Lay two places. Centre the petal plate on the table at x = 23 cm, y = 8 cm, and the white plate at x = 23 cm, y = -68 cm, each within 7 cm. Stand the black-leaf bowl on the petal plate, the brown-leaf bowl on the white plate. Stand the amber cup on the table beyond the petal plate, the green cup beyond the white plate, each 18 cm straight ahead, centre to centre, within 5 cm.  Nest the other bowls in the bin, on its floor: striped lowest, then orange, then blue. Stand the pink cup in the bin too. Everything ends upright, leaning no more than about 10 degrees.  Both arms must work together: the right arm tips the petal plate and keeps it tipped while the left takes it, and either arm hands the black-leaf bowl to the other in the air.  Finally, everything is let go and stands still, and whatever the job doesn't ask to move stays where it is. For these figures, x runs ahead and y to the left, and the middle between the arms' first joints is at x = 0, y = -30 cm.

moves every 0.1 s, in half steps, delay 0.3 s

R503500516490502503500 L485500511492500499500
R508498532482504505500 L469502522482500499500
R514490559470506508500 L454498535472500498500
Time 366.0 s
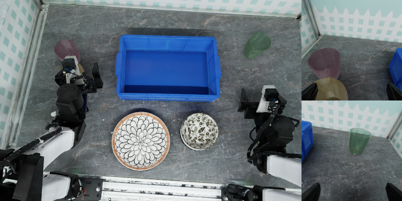C572 R598685322509524597599484495093 L444678341492526596600497509094

R519484575465508512500 L451486545466502496500
R521496579455510515500 L461490539460504495500
R523514573447510516500 L468504528454506495500
R521534547449510514500 L483518511458508497500
R521540541449510514500 L486530503456506499500
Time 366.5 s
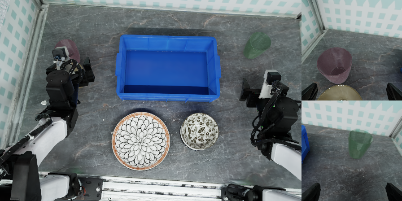C572 R599681332509534594599486496093 L435678347489538592599497513094

R521532543449510514500 L488532501456506499500
R522516551457510513500 L486520505460504499500
R522508557457510513500 L480512507460504497500
R521514547455510513500 L480512505458502497500
R518520535457510513500 L484512501464504498500
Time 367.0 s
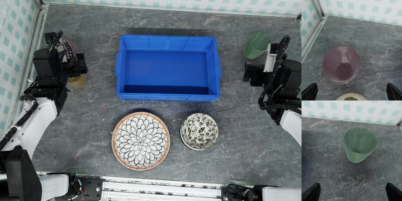C572 R603681347509557582599491495093 L431679351491559580599498513094

R515522521459510511500 L488514497464504498500
R513524511461508511500 L491514491466504498500
R511520513465508510500 L490510495470502498500
R511516509469508510500 L490506495474502498500
R510514497474506508500 L491506493480502497500
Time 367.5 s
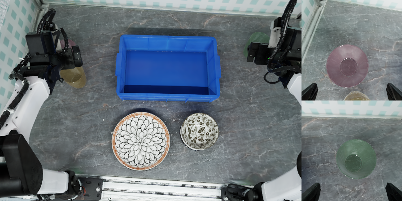C572 R606680360509573568600495492093 L427680353492574566599499513094

R508512495478506508500 L494504494484502499500
R508512495480506505500 L494502496484502499500
R508508503480506507500 L494498500486502499500
R509508507480506507500 L492496503486502499500
R508508505480506507500 L490498501486502499500
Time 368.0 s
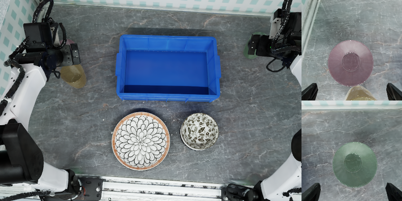C572 R607681364508582557599497490093 L426682353493582556599500513094

R506510498484504505500 L492500499488502499500
R503510490486504505500 L494500496490502499500
R503510486490504505500 L498498496494502498500
R503506492494502504500 L498496498
R504504496496502502500 L496494502
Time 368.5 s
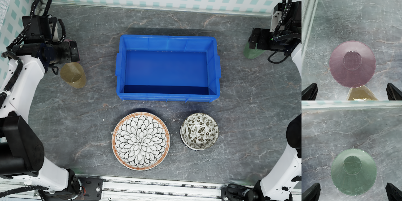C572 R608681367508586551599498488093 L425682354493586550599500513094

R504502496 L496494502
R504502498 L496494502
hold
hold
hold
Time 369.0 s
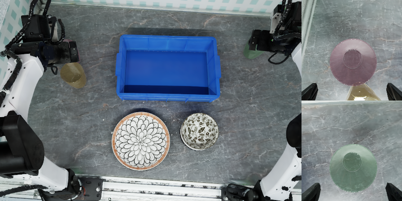C572 R608682365507587548599498488093 L425682354494587549599500513094

hold
hold
hold
hold
hold
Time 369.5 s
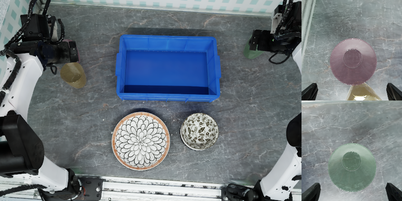C572 R608682365507588548599499487093 L425682353494587548599500512094

R500512504 L501512510
R500526506 L503524516
R501538512 L502536524
R501546518 L502538528
R501550520 L502536530
R501550520 L500534532
R501534516 L502522524
R501528516 L502520524
R501522518 L502516522
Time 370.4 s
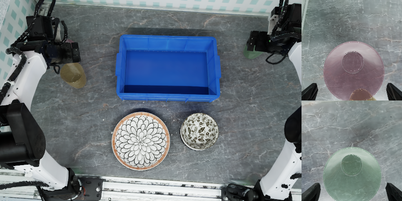C572 R609688368507588547599499487093 L424689356494588546599500512094

R501522520 L502520522
R501518516 L503514518
R501512516 L503510516
R501506518 L503508516
R501504520506500500500 L501510518
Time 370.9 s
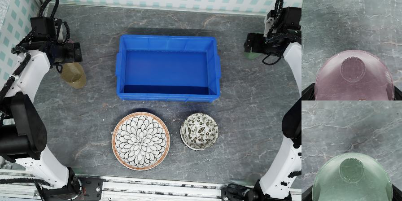C572 R609695369507589546599499487093 L424694359494588547599500512094

R501508520 L501516518
R501510518 L503514518
R501504516 L503506516
R501498514 L503498514
R501494514506500500500 L503494512
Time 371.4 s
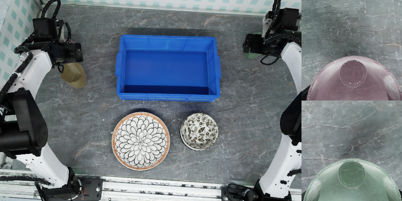C572 R609698371507589545599499487093 L424697361494588547599500512094

R501492512506500500500 L503494512
R501494512506500500500 L503496508
R501496510 L502498506
R501496508
R500498504
